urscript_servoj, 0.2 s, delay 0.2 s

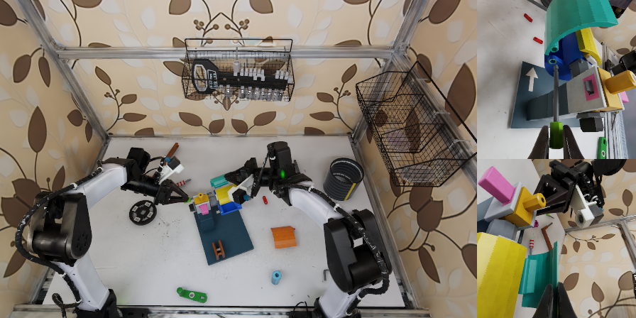R joints 20 97 64 2 -52 -96, 368 -28 216, 23 92 -32, 40 21 89, 5. L joints -6 107 75 -53 60 44, 334 120 149, -5 -87 -50, -79 -27 55, 12. Camera -112 -78 901, 63 3 -78, 2 -100 -2
servoj([0.3450, 1.6924, 1.1200, 0.0298, -0.9072, -1.6699]) # right
rq_move(241) # right
servoj([-0.1088, 1.8611, 1.3087, -0.9168, 1.0432, 0.7690]) # left
rq_move(222) # left

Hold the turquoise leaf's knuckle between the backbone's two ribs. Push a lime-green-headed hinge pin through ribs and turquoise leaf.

servoj([0.3353, 1.7078, 1.1298, 0.0014, -0.9154, -1.6778]) # right
rq_move(255) # right
servoj([-0.1088, 1.8611, 1.3087, -0.9167, 1.0401, 0.7690]) # left
rq_move(255) # left
